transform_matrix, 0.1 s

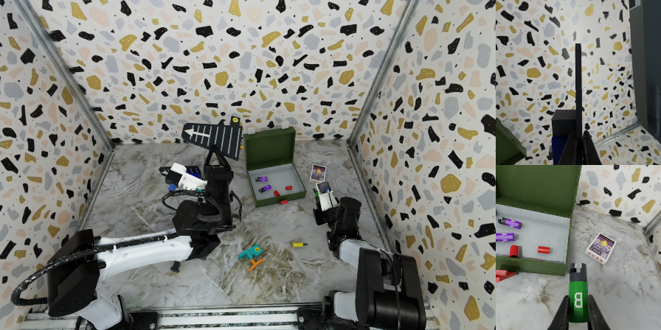R 359 -326 114, 91 11 -41, 22 -95 22, 17. L 316 18 421, 95 9 31, -28 -25 93, 5. Camera -119 -55 884, 64 -2 -77, -3 -100 0
right matrix: 0.365 0.216 0.906 0.359 0.289 -0.951 0.110 -0.326 0.885 0.221 -0.410 0.114; gripper: 0.017
left matrix: -0.159 -0.279 0.947 0.316 0.965 -0.246 0.089 0.018 0.208 0.928 0.309 0.421; gripper: 0.005

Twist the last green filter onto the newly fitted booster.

right matrix: 0.126 0.241 0.962 0.364 0.457 -0.875 0.159 -0.302 0.881 0.419 -0.220 0.160; gripper: 0.002
left matrix: -0.157 -0.281 0.947 0.316 0.965 -0.246 0.087 0.018 0.208 0.928 0.310 0.421; gripper: 0.000
